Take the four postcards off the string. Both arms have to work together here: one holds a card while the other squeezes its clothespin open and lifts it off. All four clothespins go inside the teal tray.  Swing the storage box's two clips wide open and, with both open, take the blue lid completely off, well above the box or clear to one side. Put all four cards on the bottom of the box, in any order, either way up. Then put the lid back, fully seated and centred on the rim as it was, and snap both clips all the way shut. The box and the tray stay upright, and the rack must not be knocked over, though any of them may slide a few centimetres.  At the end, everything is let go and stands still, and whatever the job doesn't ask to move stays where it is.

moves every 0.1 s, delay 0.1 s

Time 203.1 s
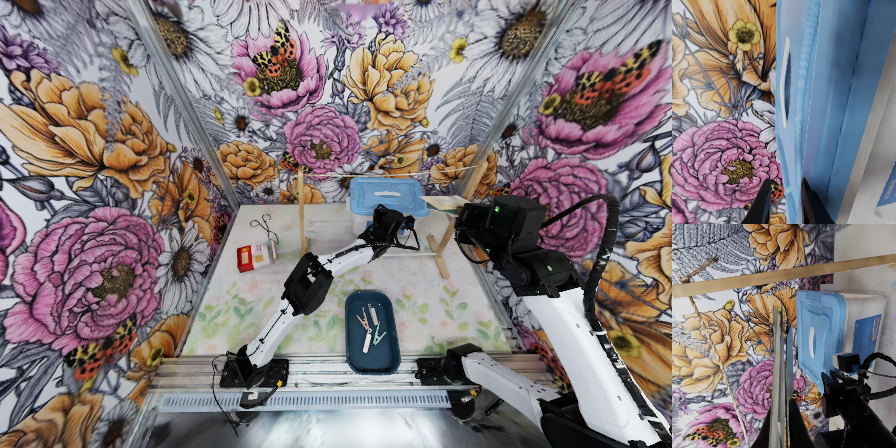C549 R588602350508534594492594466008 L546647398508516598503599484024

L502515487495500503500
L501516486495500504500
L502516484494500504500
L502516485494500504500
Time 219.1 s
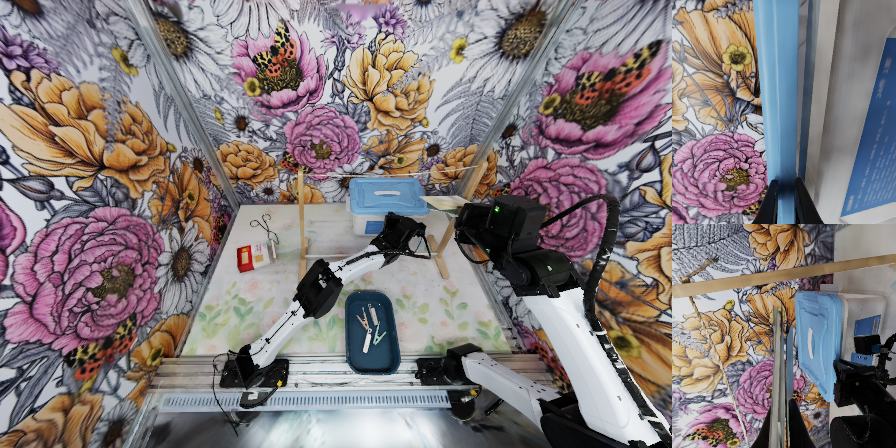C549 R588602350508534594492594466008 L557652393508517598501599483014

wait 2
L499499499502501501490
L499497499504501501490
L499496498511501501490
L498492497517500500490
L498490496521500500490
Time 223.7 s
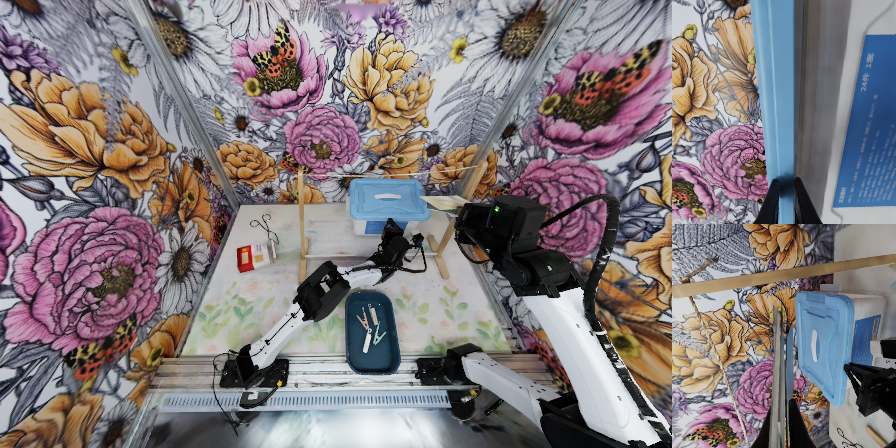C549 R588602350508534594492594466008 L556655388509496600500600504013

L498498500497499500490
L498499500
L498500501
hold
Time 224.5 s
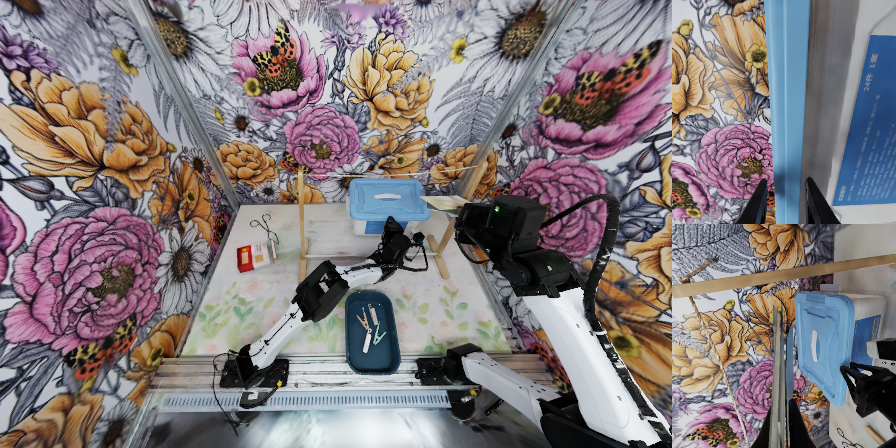C549 R588602350508534594492594466008 L556654388508499600503600501029

L500502504501500503500
L500502507501500504500
L501502507501500503500
L502505508501500504500
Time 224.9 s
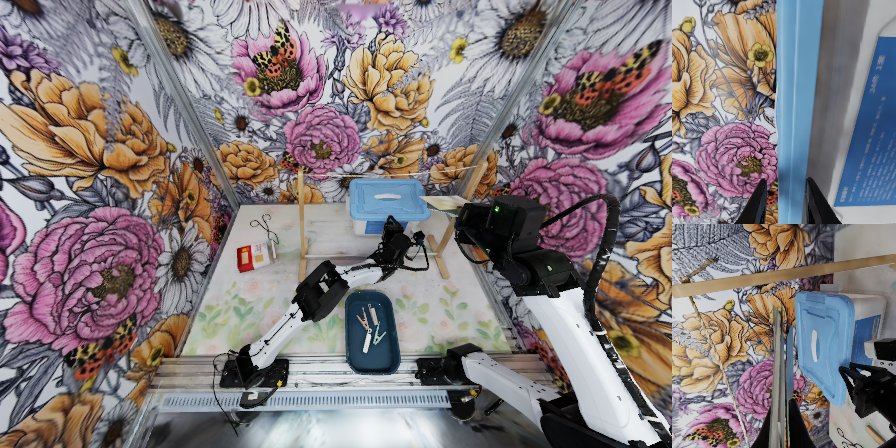C549 R588602350508534594492594466008 L556653388508498600505600502029

L501510509500500505500
L501513509500500506500
L500516508500500506500
L500518507499500506500
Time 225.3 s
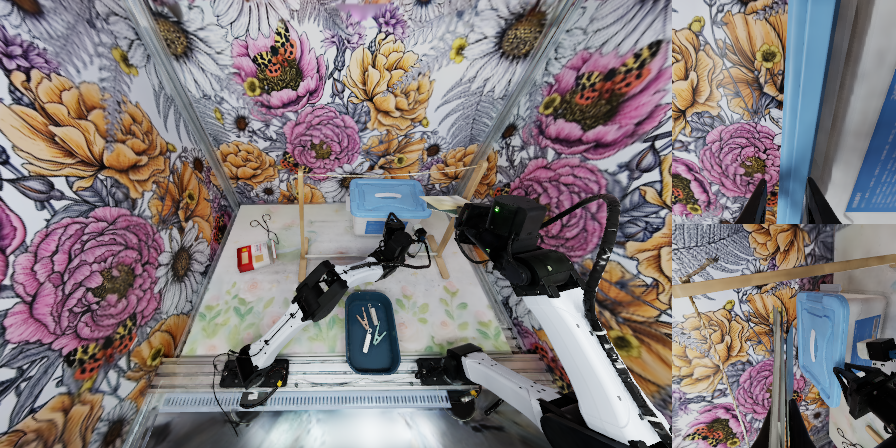C549 R588602350508534594492594466008 L556650389508497600506600503029

L500520507499501507500
L500520507499500507500
L500519507500500506500
L500516506500500505500
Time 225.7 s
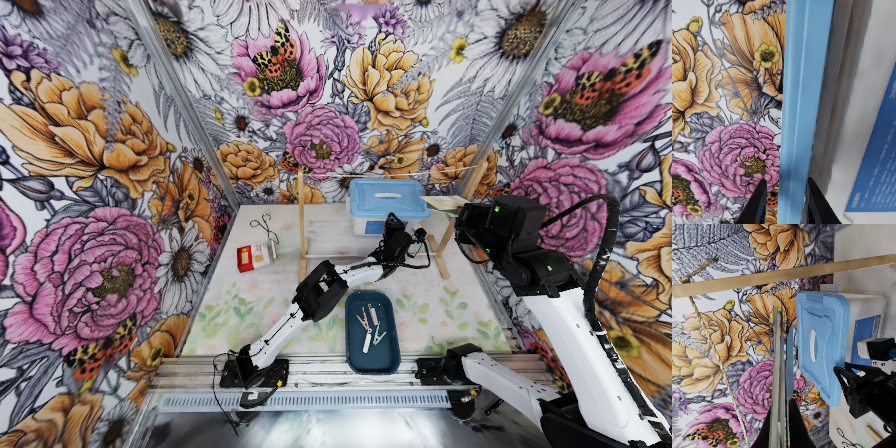C549 R588602350508534594492594466008 L556651389508498600505600502029

L500509504500501503500
hold
L503497498
L503498498
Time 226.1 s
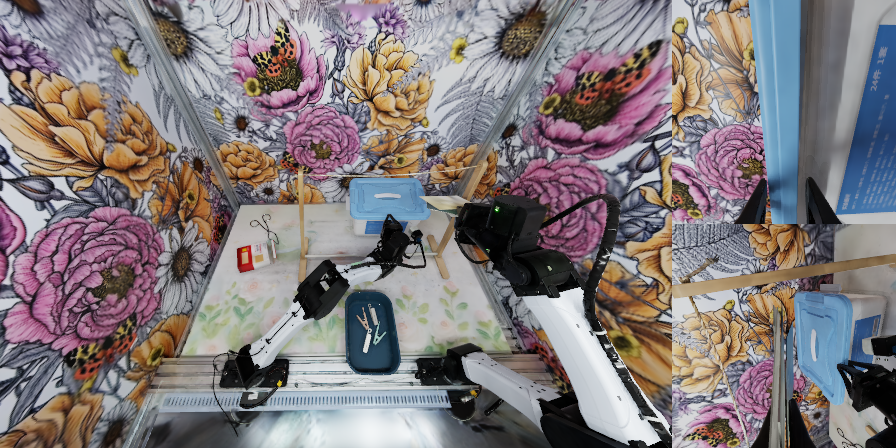C549 R588602350508534594492594466008 L555655391507498600501600502029

L502499498
L502500498
L501500498
L501500498
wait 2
L499500501
L499500503500499500500
L500500503
L501500502
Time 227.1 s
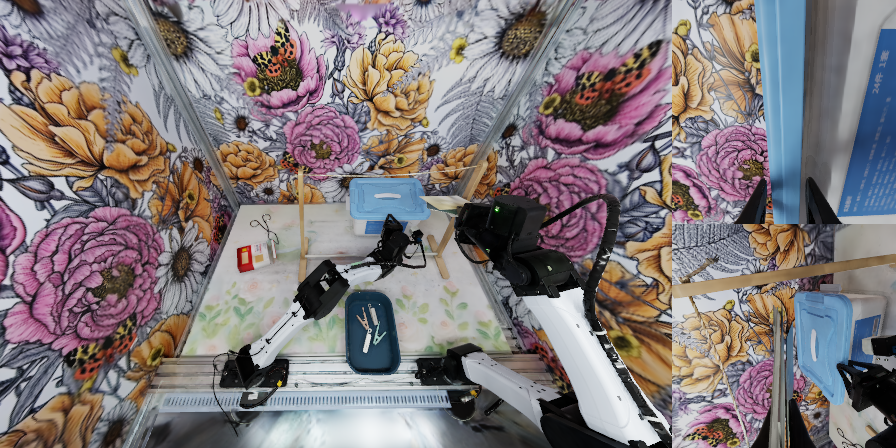C549 R588602350508534594492594466008 L556654391508498600501600502029

L501502501
L500505501
L500506501
L500506501
L500506501
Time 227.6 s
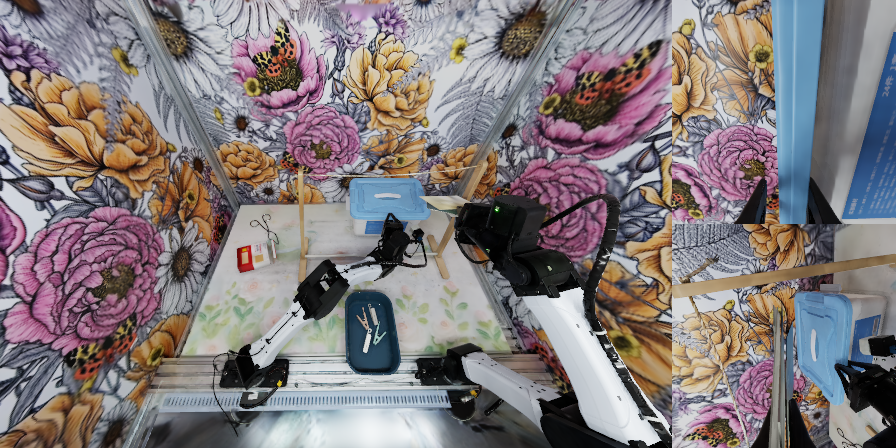C549 R588602350508534594492594466008 L556653391508497600502600503029

L500504501
L500502500
hold
hold
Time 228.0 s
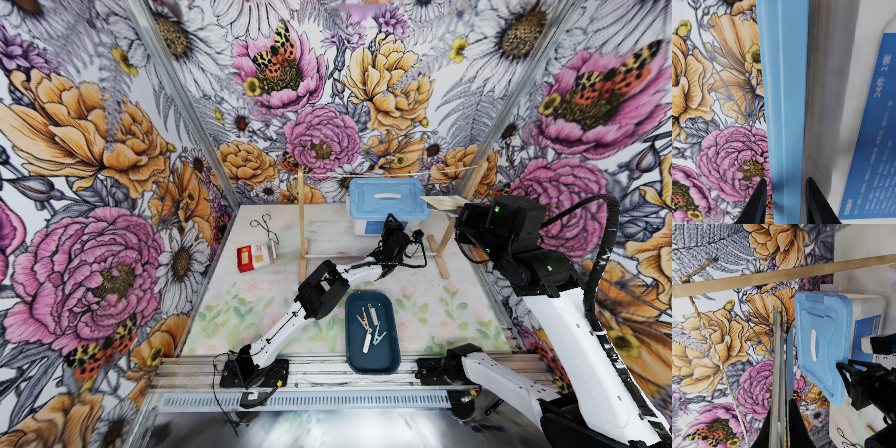C549 R588602350508534594492594466008 L556654391508498600501600502029

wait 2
L500500501
L500499503
L500499502
L499501502
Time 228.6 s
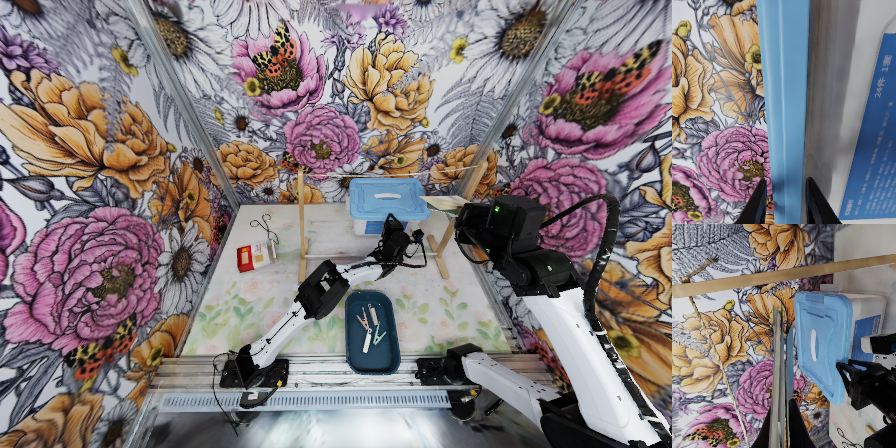C549 R588602350508534594492594466008 L556654392508498600501600502029

L499502502
L499502502
L499503502
L499502502
L499502502
L499501501
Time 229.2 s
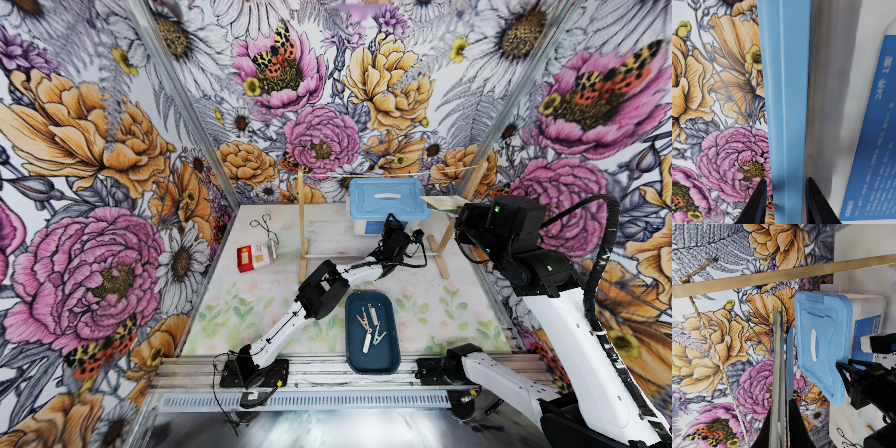C549 R588602350508534594492594466008 L556654392508498600501600502029

L498500501
L498499501
L498500501
hold
hold
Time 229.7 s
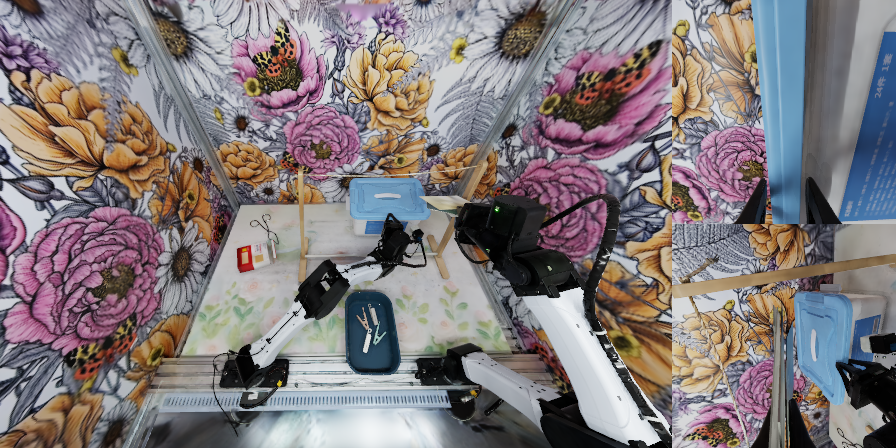C549 R588602350508534594492594466008 L556654392508498600501600502029

hold
hold
L500500499500500500470
L500500499500500500470
L500500499500500500485
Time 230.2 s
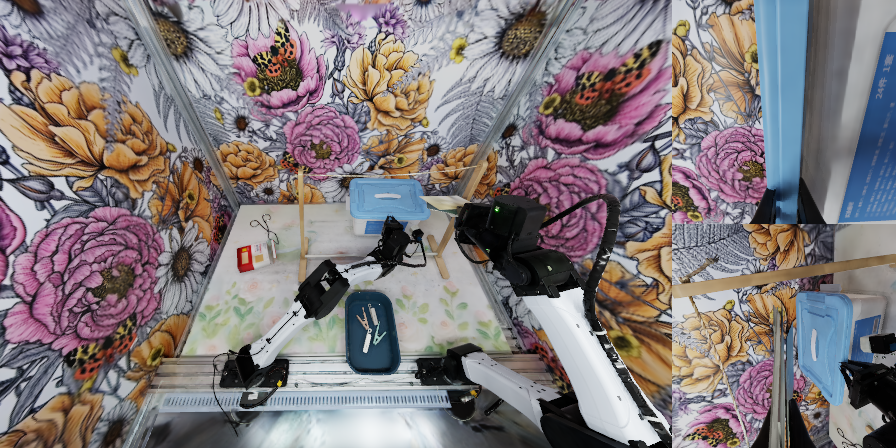C549 R588602350508534594492594466008 L556654392508498600501600502016

L500500499500500500485
L500500499500500500485
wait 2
L500495499
L500491499
L500480498501500500490
L499469497
L495459497502498500490
L491449497502497500490
L481441497503495499490
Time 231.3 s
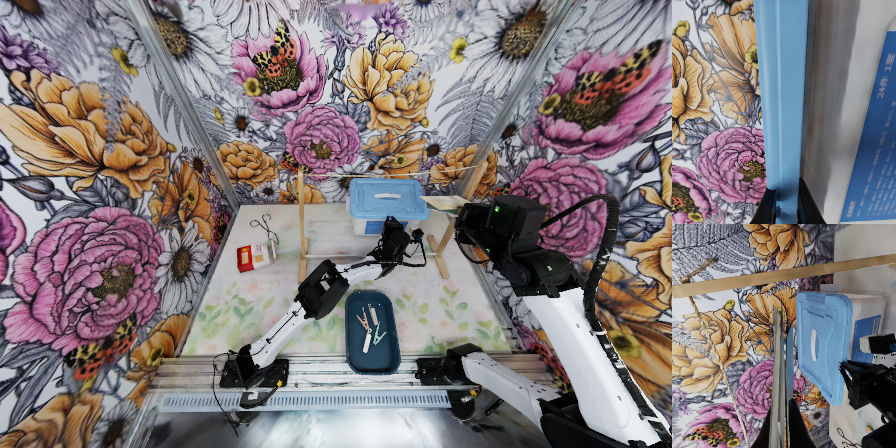C549 R588602350508534594492594466008 L556654392508498600500600502016

L473435496503494498490
L462432496504493497490
L454432497505493496490
L462439498506494495490
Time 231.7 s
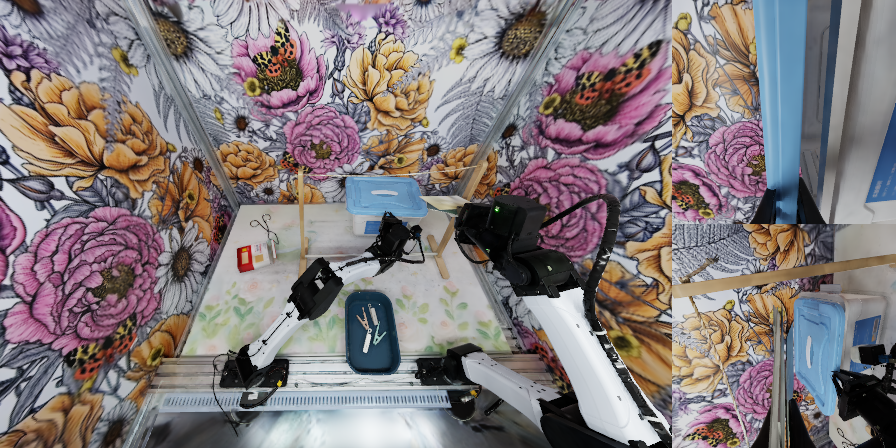C549 R588602350508534594492594466008 L550646391505501600495600499016

L461442498507494494490
L460445495507495494490
L464450493506496494490
L459444494508496492490
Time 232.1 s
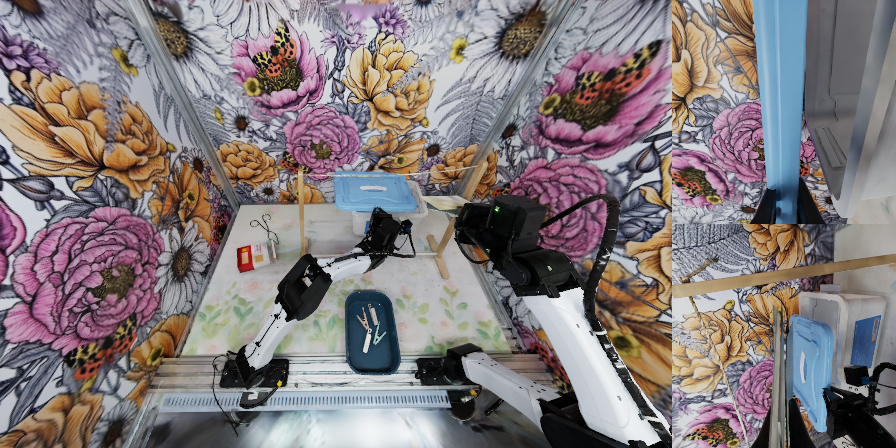C549 R588602350508534594492594466008 L539641391500502600492600498016

L456439495509496490490
L457441494509496491490
R497505507499500501494 L455441495510496490490
R494511514498499501494 L455444495510497490490
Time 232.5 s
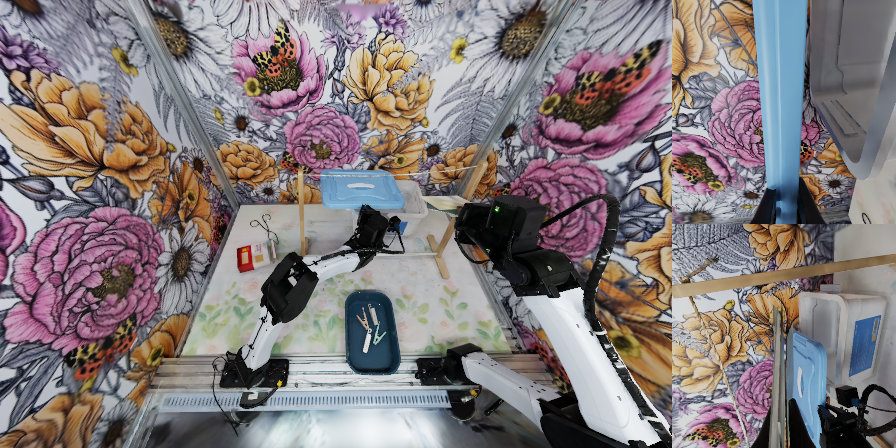C549 R588602350508534594492594466008 L527637391494502600492600497016

R493513517497499501494 L460449494510498491490
R490520524496498503494 L461450495510498492490
R487525529496497504494 L462450494510499492490
R486526529496496505494 L465452494510500492490
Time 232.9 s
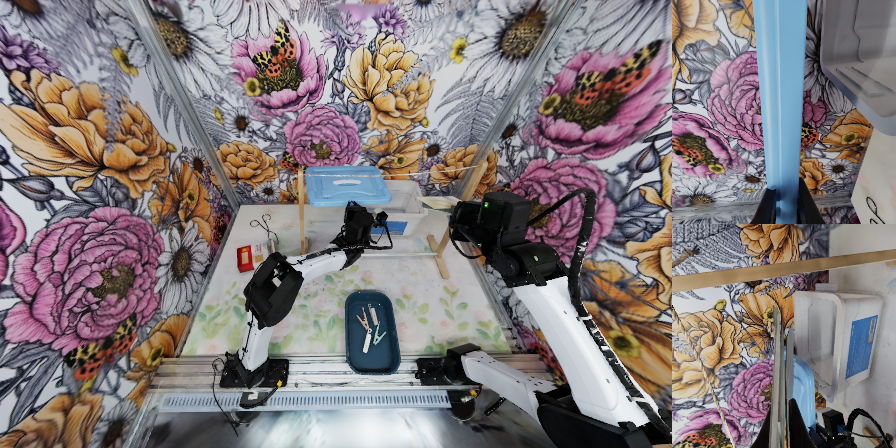C549 R586607355507538592492592463008 L514633391490502599493600498016

R485527531497496505494 L468453494510500492490
R485525532498496505494 L471453494510500492490
R485525534498496505494 L473456494510500492490
R484527535499496505494 L477458494510500493490
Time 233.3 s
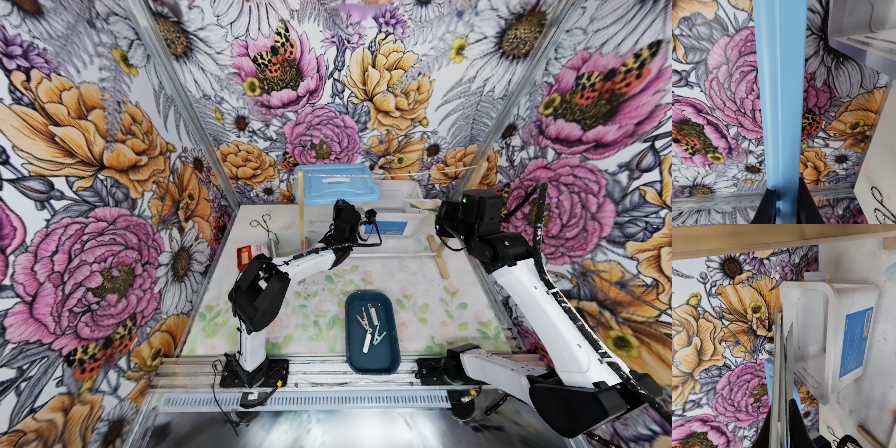C549 R582616364503543590491590457008 L504630390487501599493600498016

R484528535499495506494 L480459494510500493490
R484528535500495506494 L482460494510501493490
R488517526501496505494 L487460494510501493490
R487517527501496505494 L491460494510501493490
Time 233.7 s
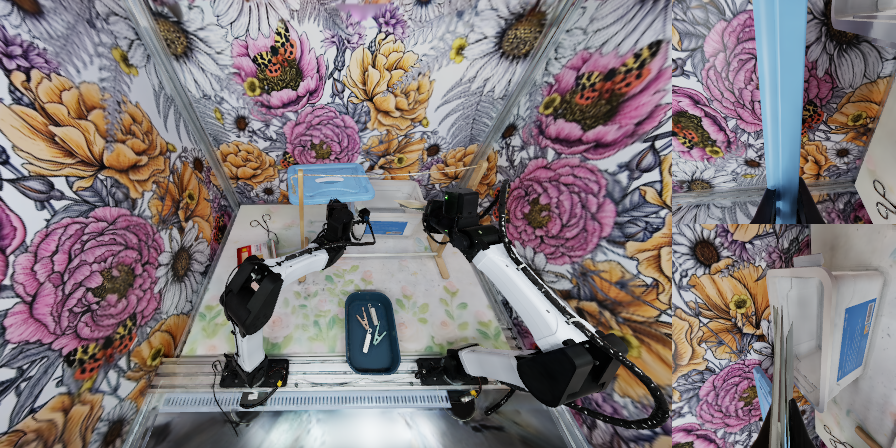C549 R577626374498547588490588453008 L499630390486501599493600498016

R487518529501496506494 L495460494510501493490
R485524534500496506494 L496461494510502493490
R484527537499496506494 L496461494510502493490
R483523538499496506494 L496461494510502493490
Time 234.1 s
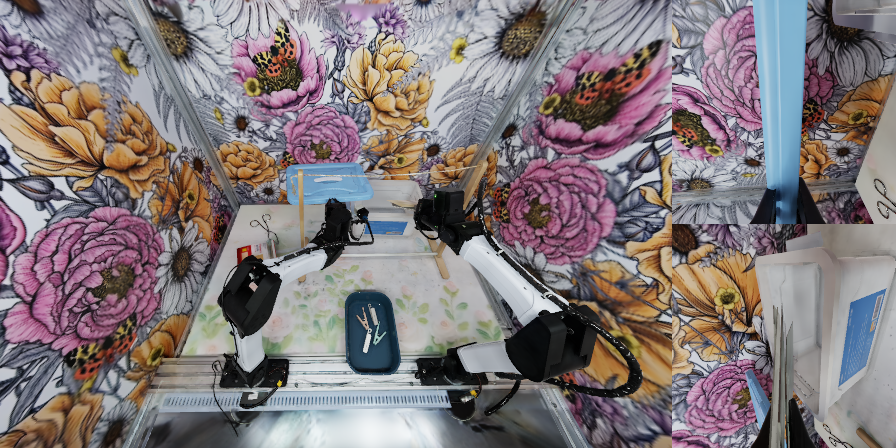C549 R574634382493549587489586451008 L498629390486501599493600498016

R483517540500497506494 L496464495509501493490
R487504531503498505494 L497474497507500495490
R487503531502498505494 L499488500504500497490
R486505533501498505494 L501498502
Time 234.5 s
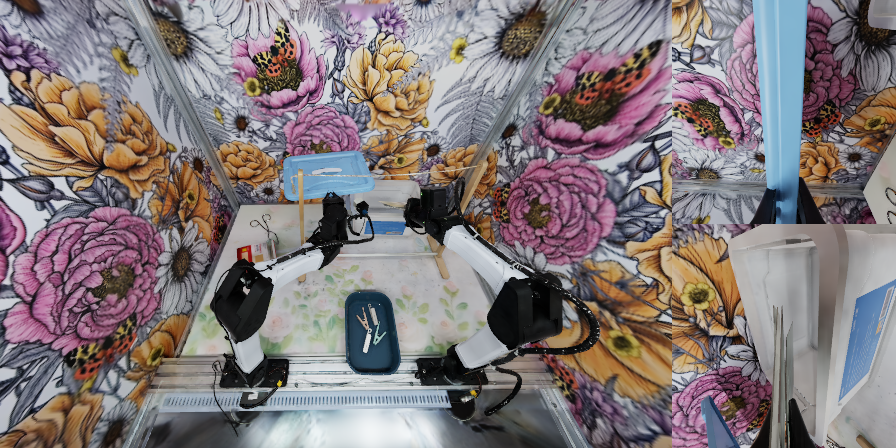C549 R570643392489552585488584447008 L497620389487494599500600506016

R484510540499498505494 L502501502
R483516542496498505494 L502502502
R484516539495498504494 L502503502
R486512532494498503494 L502502502
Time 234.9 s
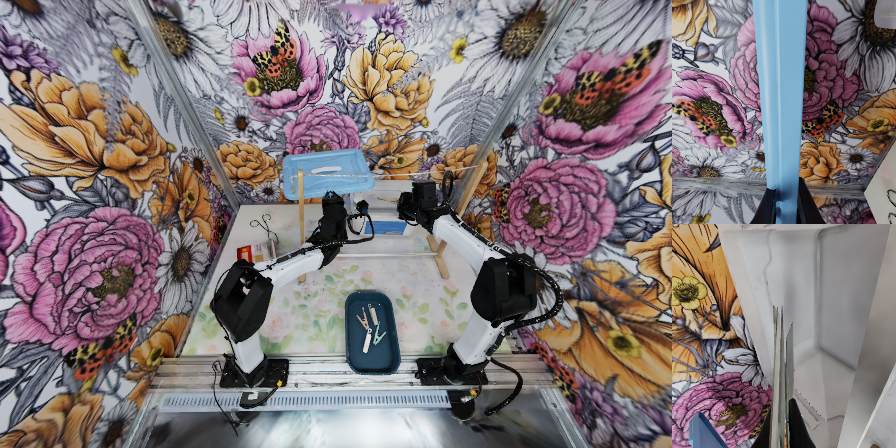C549 R565646405486553584486583446008 L496619389487493599501600507016

R488512524493499502494 L502502502
R490513518492499501494 L502503502
R492514514492499500494 L502505501
R494516510492500500494 L502507501
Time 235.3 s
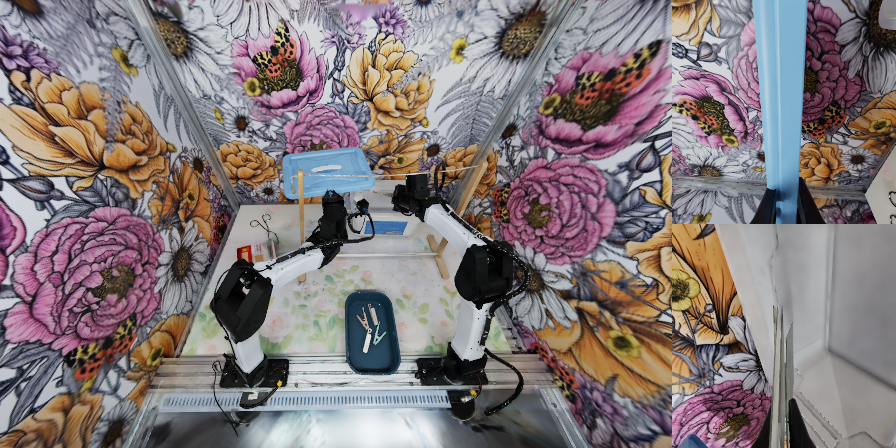C549 R563647414485555582485581443008 L496618389487492599501600508016

R495516506492500500494 L501507501
R495515504493500500494 L501507501
R495514504493500500494 L501506501
R495514505493500500494 L501505501
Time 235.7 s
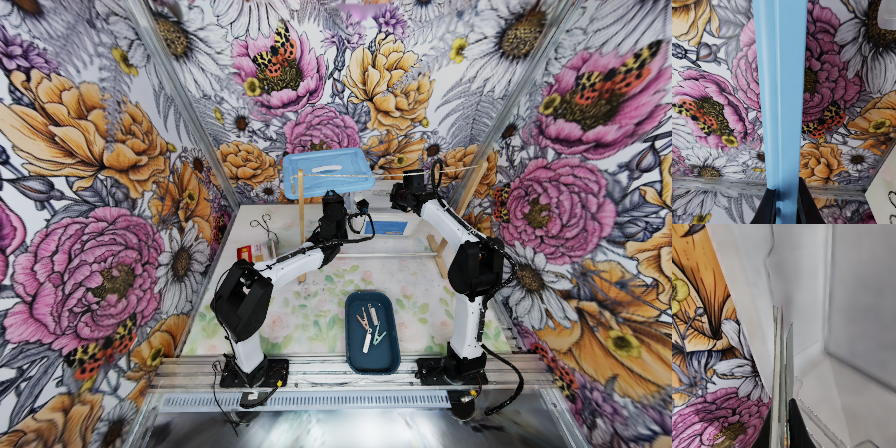C549 R562649417486558580485579440008 L497618389487492599501600508016

R494515506493500500494 L501504500
R494516505493499500494 L500503500
R495516502494499500494
R496514499494499500494
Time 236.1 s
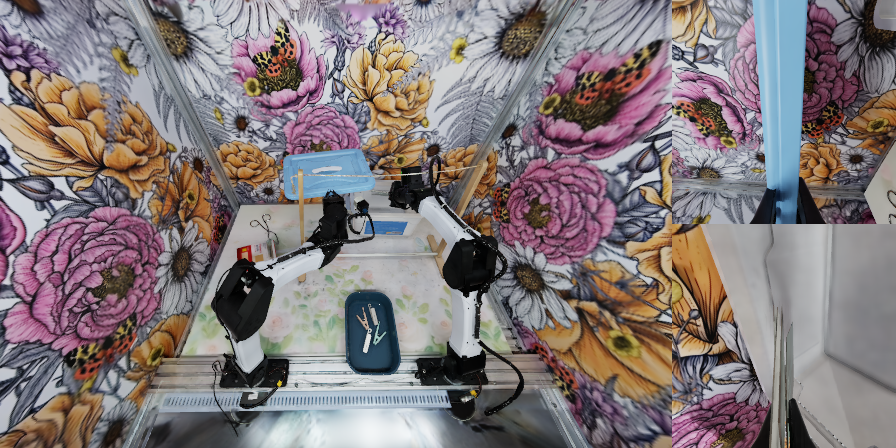C549 R561650420486561578486577438008 L497619389487493599500600507016

R496511498495499500494
R496509499497499501494
R496509500497500501494
R496510500497500501494
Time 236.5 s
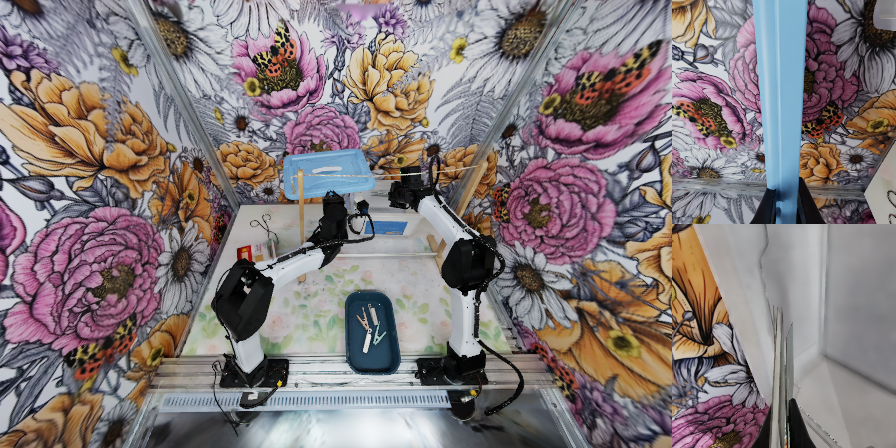C549 R561650419486562577486576436008 L497619389487493599500600507016

R496509500
R496507499
R497502499
R498498499
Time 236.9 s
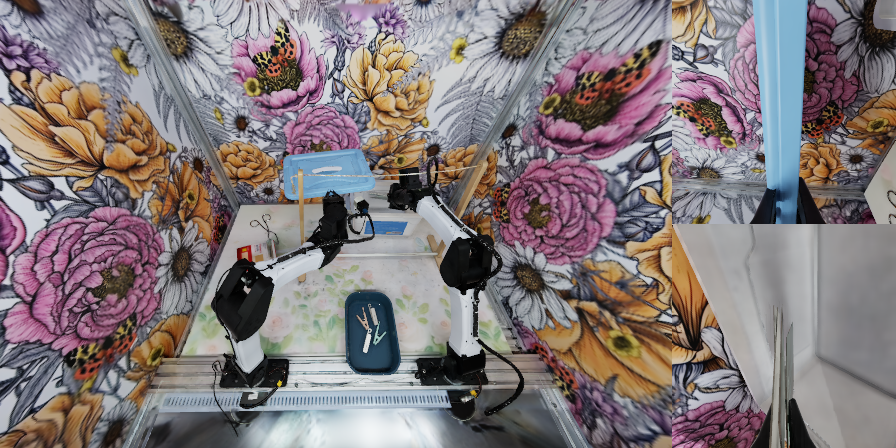C549 R561653419486564575485574434008 L497619389487493599500600507016

R499497500
R500497500
R500497500
R500497500
R500497500
R500497500
R500497500
R500498500
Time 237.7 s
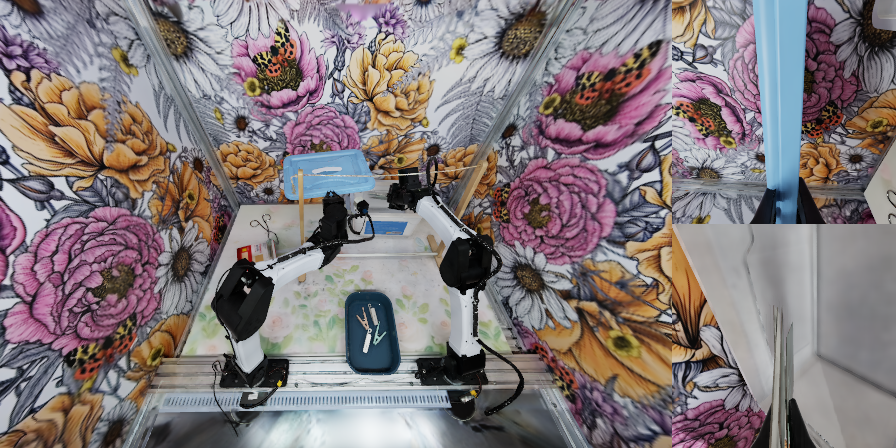C549 R560653419486564575485574434008 L497620389487493599500600507016

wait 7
R499503505498500498494
R498508510496500496494
R497519514493500495494
R498539511488500492494
R500557507484500490494
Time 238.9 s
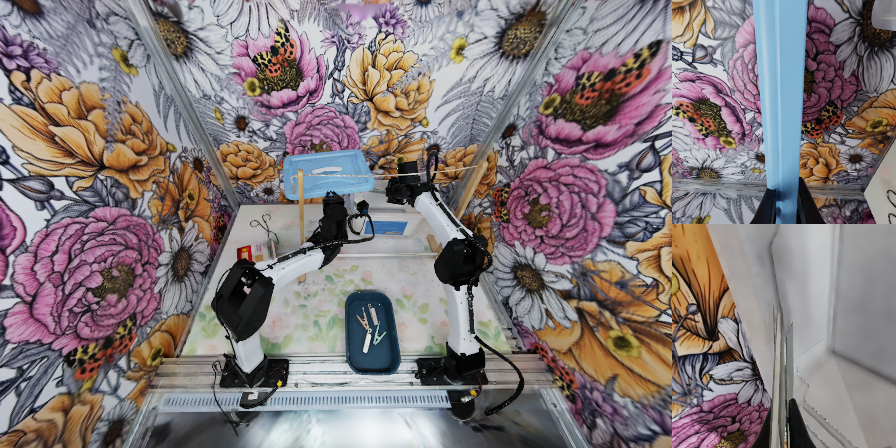C549 R558649424486562577485575436008 L497620389487493599500600507016

R502562503484499489494
R504550499486499491494
R506543497489500492494
R506535498492500493494
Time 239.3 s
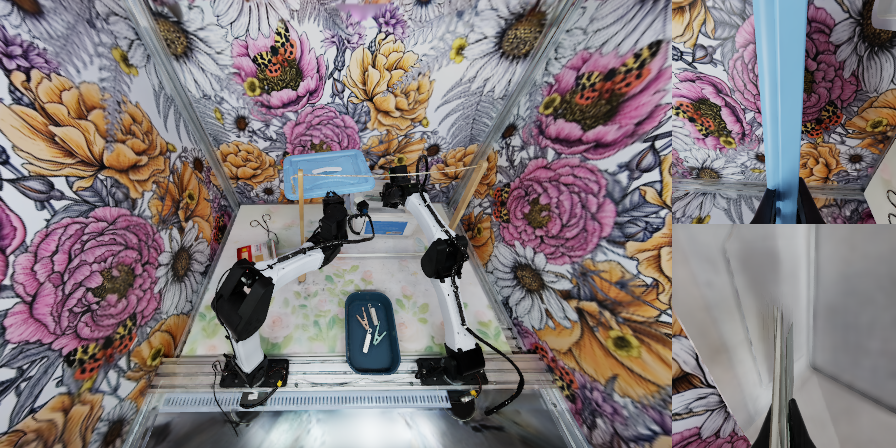C549 R557662427489571569490569428008 L497620389487493599500600507016

R506533499493501494494
R504534500494500494494
R504532500494500495494
R504529499495500496494
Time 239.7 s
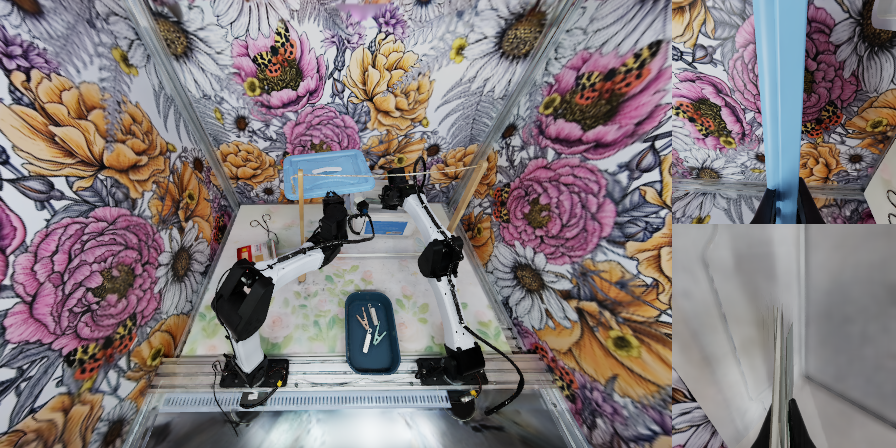C549 R558666427491573568491567426008 L497620389487493599500600507016

R504528499495500496494
R504530499495500496494
R504529500496500496494
R504531501496500496494
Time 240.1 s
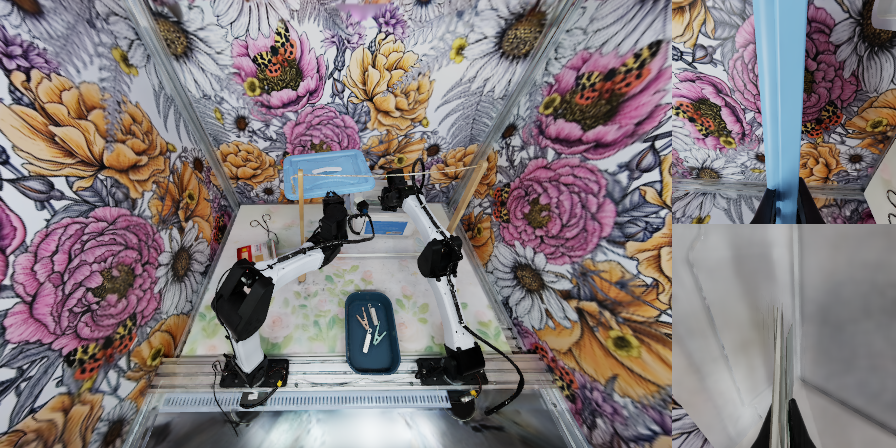C549 R558669427492574566491566425008 L497620389487493599500600507016

R503527501497500496494
R503521502498500496494
R503520501498500497494
R503519501498500497494
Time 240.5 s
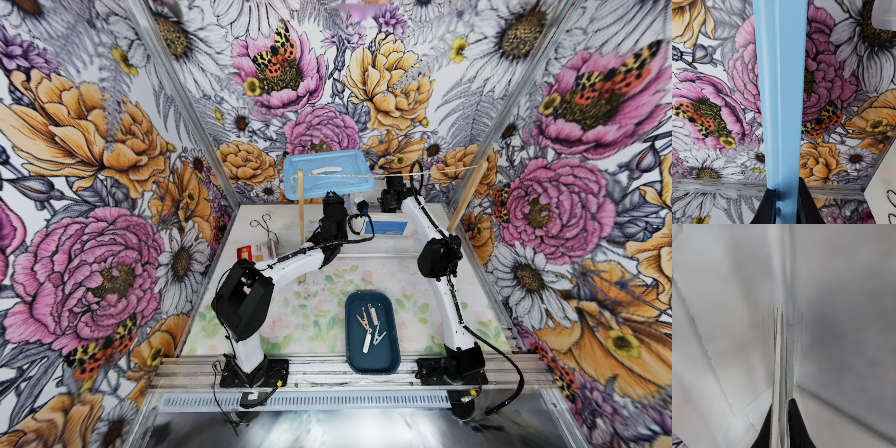C549 R558671427492575566492565424008 L497620389487493599500600507016

R503519500497500497494
R503516500498500497494
R503515500498500497494
R502513500498500498494
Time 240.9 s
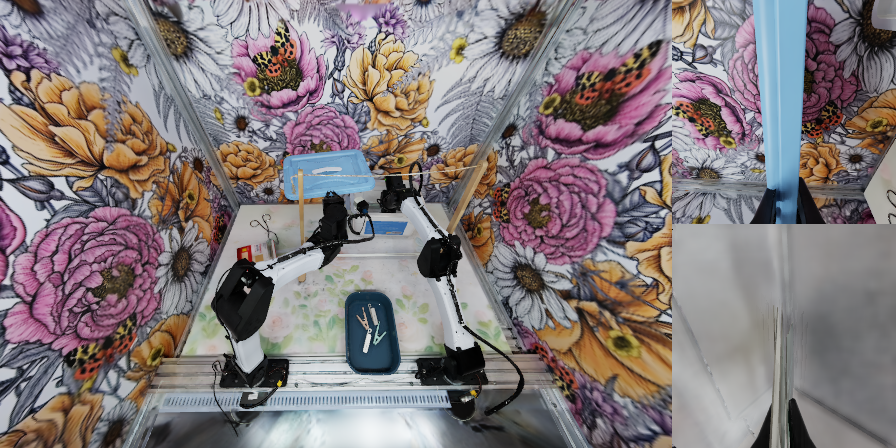C549 R558673427493576565492565424008 L497620389487493599500600507016

R501508500
R501504500
hold
R500497500
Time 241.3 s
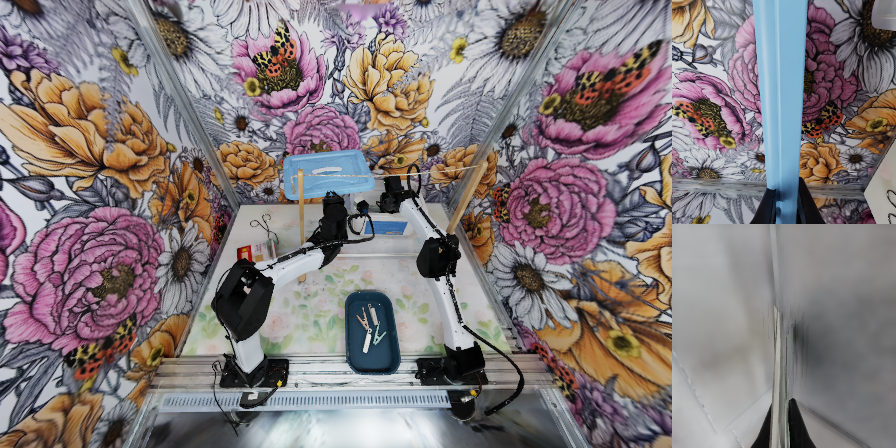C549 R559677427495577564494563423008 L497620389487493599500600507016

R500498500
R500497500
R500498500
R500498500
R500498500
R500498500
R500498500
R500498500
R500498500
R500498500
R500498500
hold
R500498500
hold
R500498500500500500518
R500498500500500500518
R500498500500500500514
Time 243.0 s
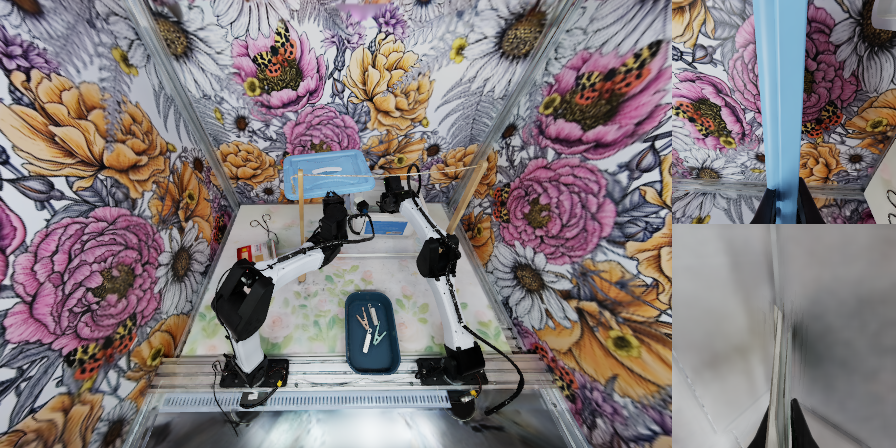C549 R559677427495577564494563423017 L497620389487493599500600507016

hold
hold
hold
R501499498
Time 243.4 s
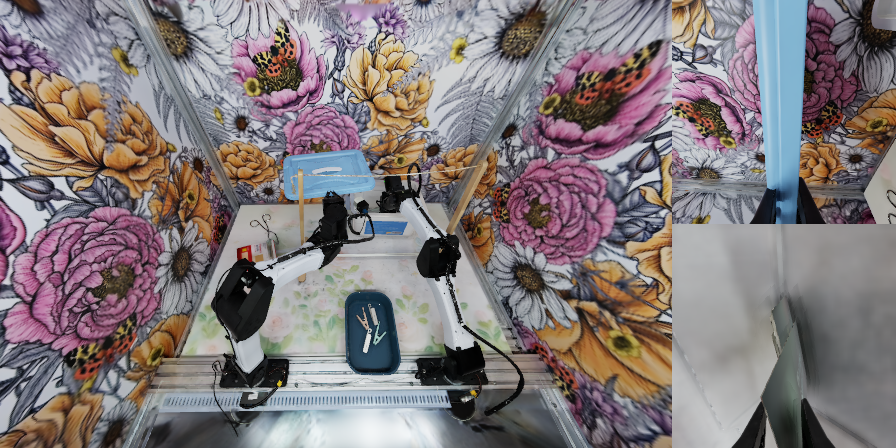C549 R559675427494576565493564424024 L497620389487493599500600507016

R502496496
R502490494
R502486492
R502474489
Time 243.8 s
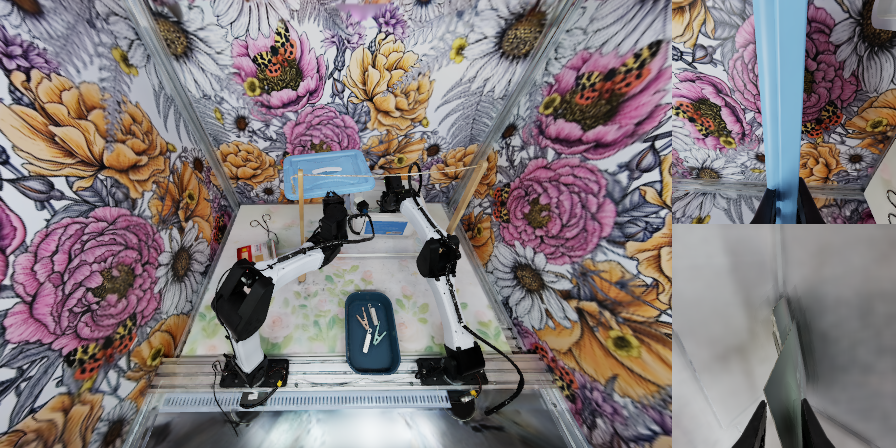C549 R559675426495577563494563423024 L497620389487493599500600507016

R502462487
R502446483503501501500
R502436480504500501500
R502430475505500501500
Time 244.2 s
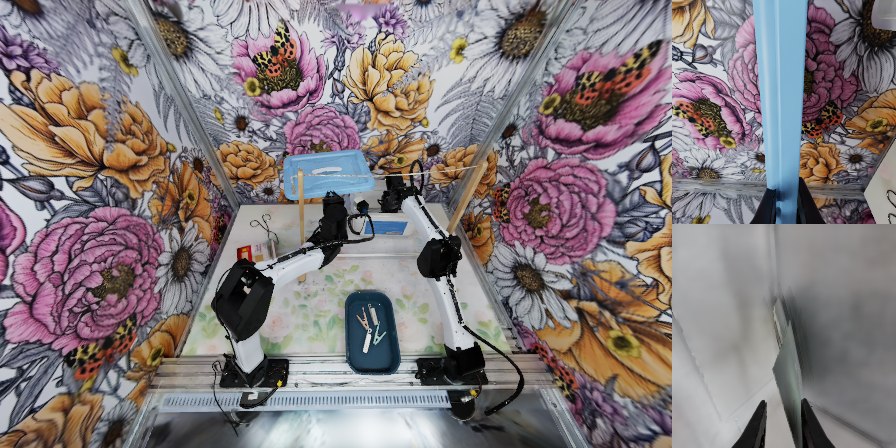C549 R560671423495579561494561421024 L497620389487493599500600507016

R501430473505500501500
R501451478503501501500
R501473485
R501491492
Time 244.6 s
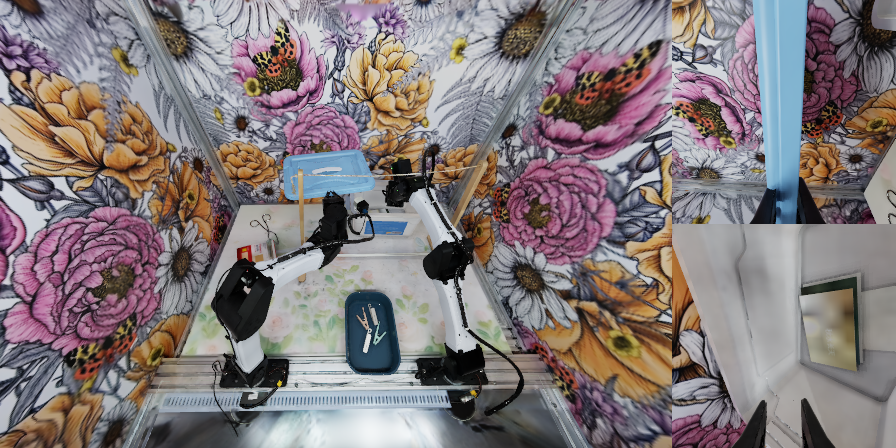C549 R560653418494575566494565425024 L497620389487493599500600507016

R501496494
R500495496
R500496497
R500496498
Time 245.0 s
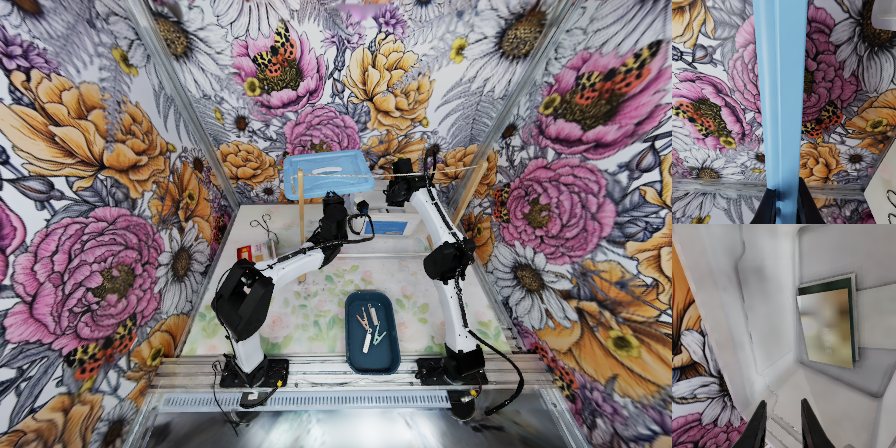C549 R560652417494576565493564424024 L497620389487493599500600507016

R500496498
R500496498
R500495499
R500496499
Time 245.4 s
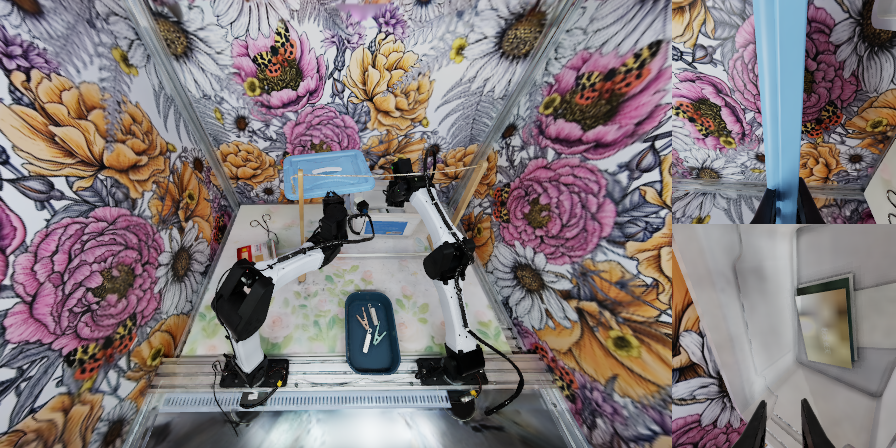C549 R560653416495576564493564423024 L497620389487493599500600507016

R500495499
R500495499
R500496500
hold
hold
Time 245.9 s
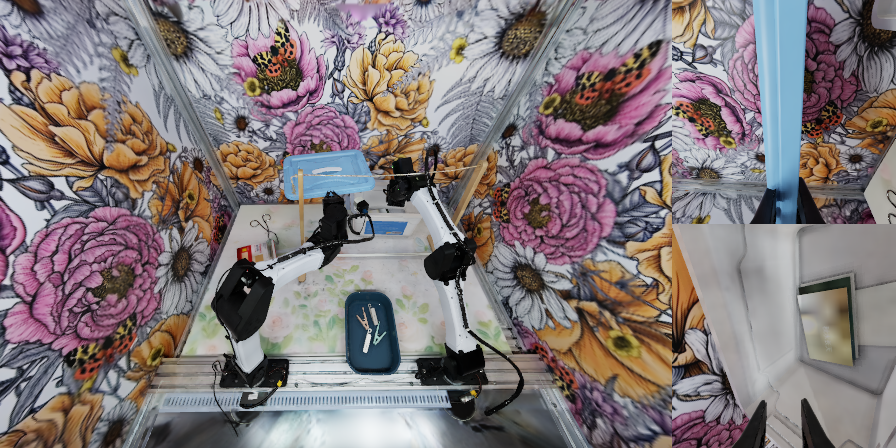C549 R560651416495576565492565424024 L497620389487493599500600507016

hold
hold
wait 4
R500503501
R500504501
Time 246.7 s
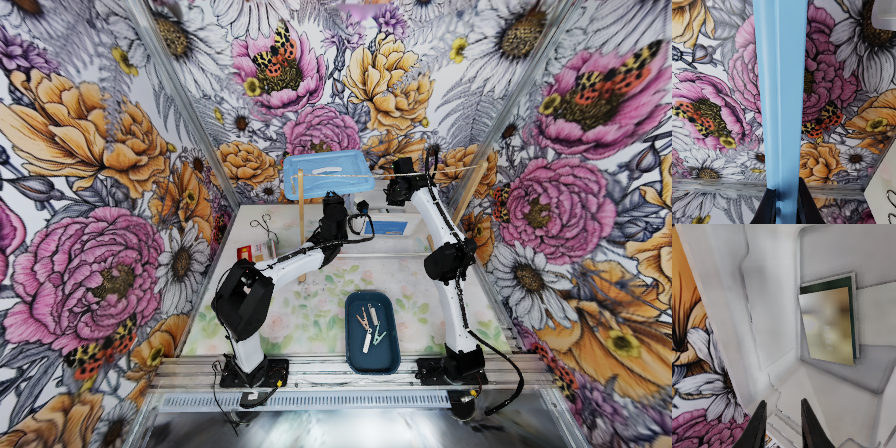C549 R560650416494575565492565424024 L497620389487493599500600507016

R500504500
R502504498506500501500
R505503496512500503500
R508491487521499506500
R507461492534498510500
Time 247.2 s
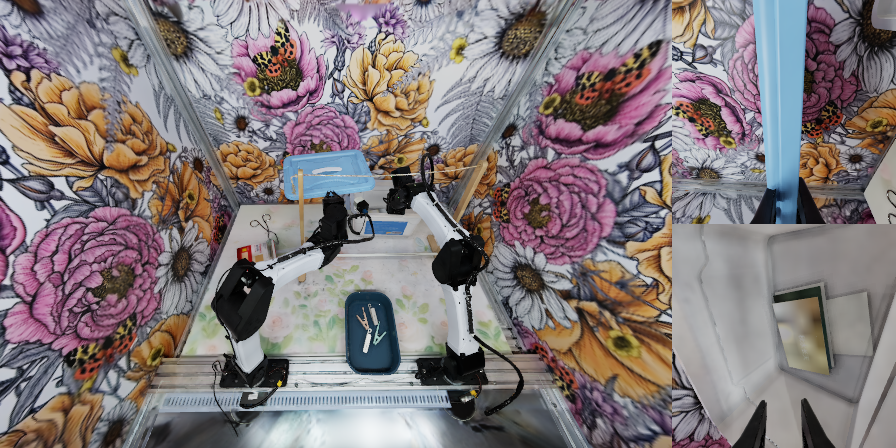C549 R562660410496578562493562421024 L497620389487493599500600507016

R509450486534498511500
R510454483529498510500
R510459488524499509500
R511460484518499506500
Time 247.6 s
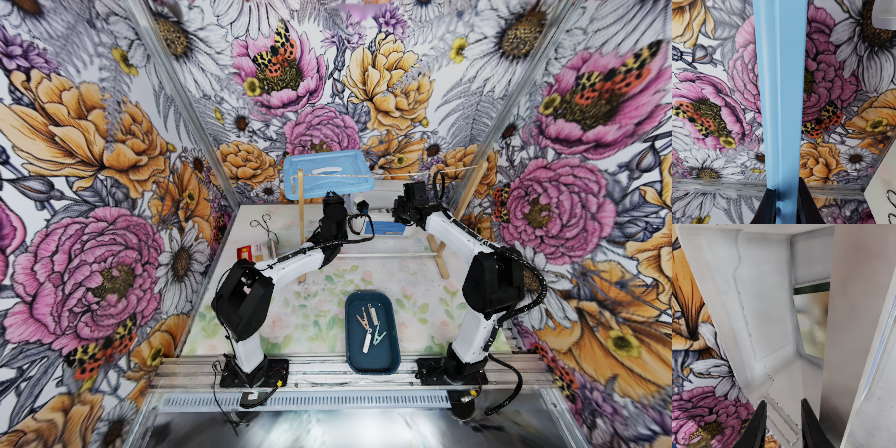C549 R564653402490561579489578438024 L497620389487493599500600507016

R511460479514499504500
R512461472511499503500
R513463468510500501500 L506500500
R514466468508500499500 L512501501499501500490
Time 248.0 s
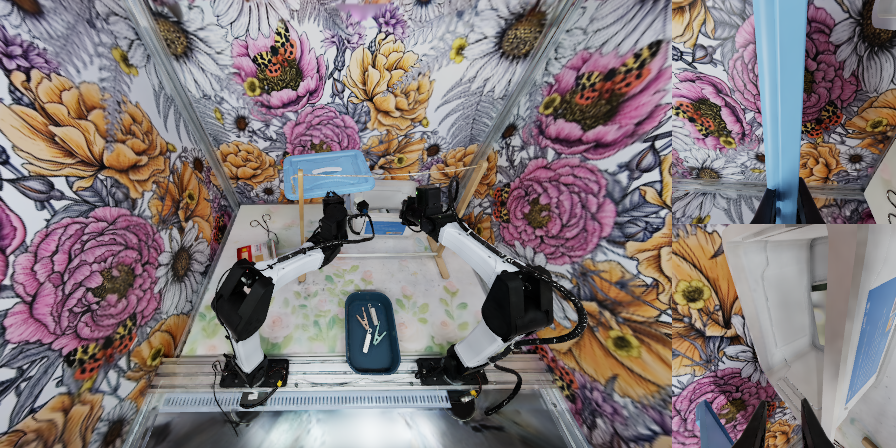C549 R568643394489551585486584448024 L497620389487493599500600507016

R515469468507501498500 L518501502
R513481478504501497500 L515501503
R515485476502502496500 L523503503499501500490
R517486474501503495500 L528505503498502500490
